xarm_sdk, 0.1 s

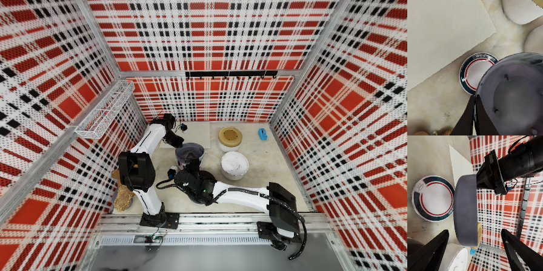R 257 160 201, 91 24 -33, 35 -3 94, 88. L 384 251 152, 16 -30 -94, -50 -85 18, 4. Camera -49 62 796, 64 6 -77, 8 -100 -1
right.set_servo_cartesian([257.2, 160.1, 201.0, 109.4, -6.2, 102.9])
right.set_gripper_position(805)
left.set_servo_cartesian([383.6, 250.6, 152.2, 169.2, -16.7, -27.5])
left.set_gripper_position(40)

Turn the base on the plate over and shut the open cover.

right.set_servo_cartesian([262.8, 165.6, 183.9, 109.8, -5.3, 102.7])
right.set_gripper_position(812)
left.set_gripper_position(0)
